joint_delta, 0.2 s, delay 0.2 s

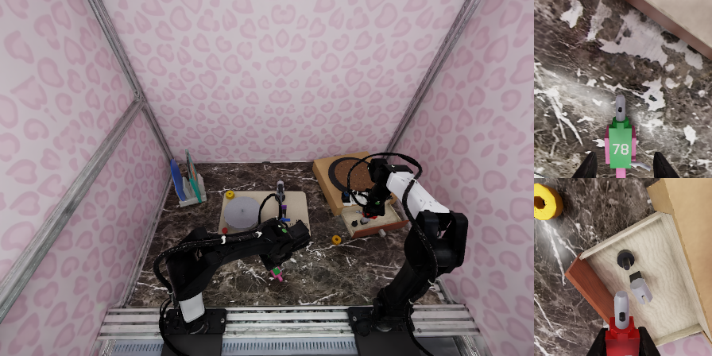R joints -3 103 86 -71 2 -77, 340 -329 130, 3 -3 -100, 96 -27 4, 22. L joints -60 102 70 -58 -10 -90, 182 43 72, 13 7 -99, 51 -86 1, 43. Camera -115 61 888, 65 0 -76, -1 -100 -1

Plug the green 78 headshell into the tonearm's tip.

R417569554511500261497 L500502502493499501501
